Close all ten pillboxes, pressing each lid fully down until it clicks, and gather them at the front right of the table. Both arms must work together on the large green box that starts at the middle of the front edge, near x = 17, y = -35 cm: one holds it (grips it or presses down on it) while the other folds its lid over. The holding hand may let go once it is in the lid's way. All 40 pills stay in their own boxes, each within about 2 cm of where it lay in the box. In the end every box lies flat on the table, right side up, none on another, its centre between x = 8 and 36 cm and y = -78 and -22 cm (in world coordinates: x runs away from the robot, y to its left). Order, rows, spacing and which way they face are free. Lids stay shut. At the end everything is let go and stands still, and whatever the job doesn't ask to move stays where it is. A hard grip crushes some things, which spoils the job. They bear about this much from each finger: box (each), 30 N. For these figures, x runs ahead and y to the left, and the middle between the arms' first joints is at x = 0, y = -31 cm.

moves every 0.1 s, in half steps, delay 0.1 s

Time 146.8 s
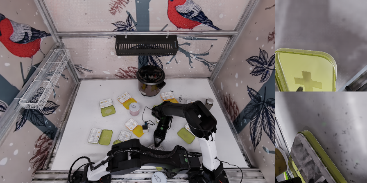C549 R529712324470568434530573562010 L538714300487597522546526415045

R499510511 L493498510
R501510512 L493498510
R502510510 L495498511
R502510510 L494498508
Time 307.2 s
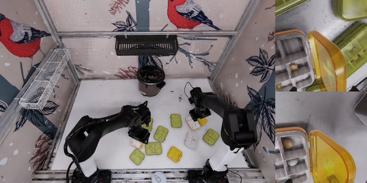C549 R598704366530595507590470530059 L507703329524595482582470450059

R413504475492504545500 L449498547514484513500
R417508479492506551500 L437500554519488520500
R426516488491504553500 L436506552526496530500
R433524493490504555500 L441510550529500533500
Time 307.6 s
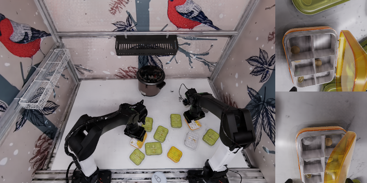C549 R588706363513599502594487531059 L499704334515598486587480455059

R451530497491502547500 L456518548530502534500
R465530499494502537500 L465526547530500534500
R475530502497500530500 L480530539527500528500
R479532503497498525500 L492528532524500520500
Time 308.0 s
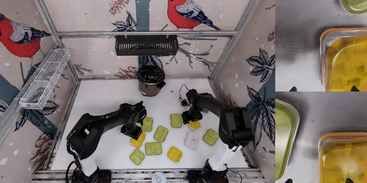C549 R584710361499600497596502529059 L492708338497600494588499452059

R484524506501498521500 L500528529522498515500
R486524502500498520500 L503530526520494509500
R487524500500498518500 L507524519516494503500
R487526499500498518500 L506528516514494502500
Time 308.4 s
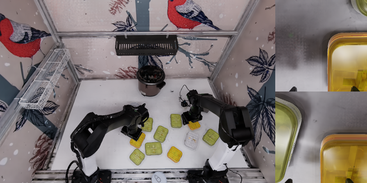C549 R584710361497600497596504529059 L491710338491600498587507451059

R491496491500498513500 L504528515513494501500
R494468484501498512500 L504528515513494501500
R496466485499498511500 L504528515513494501500
R520434505504500506500 L501496507512494499500
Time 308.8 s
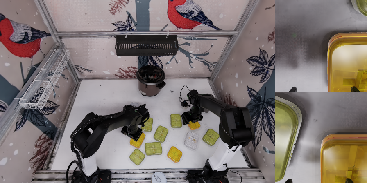C549 R584710360496600496595505530059 L491710338490600498587507451059

R544406529507500499500 L498466499511494496500
R539414536511498501500 L511454496509494495500
R521440521510496502500 L524446496509496491500
R503476495500494504500 L535446501510496489500
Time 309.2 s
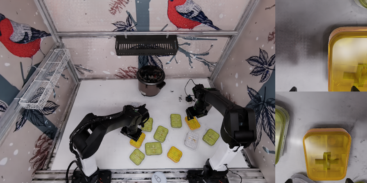C549 R591700365499600499596501528059 L491707337489599497587508451059

R495482491499496506500 L537452506510494487500
R495482497504498506500 L533458504508494488500
R492482503506498507500 L529462505508494488500
R493484506506498505500 L529466505508494488500
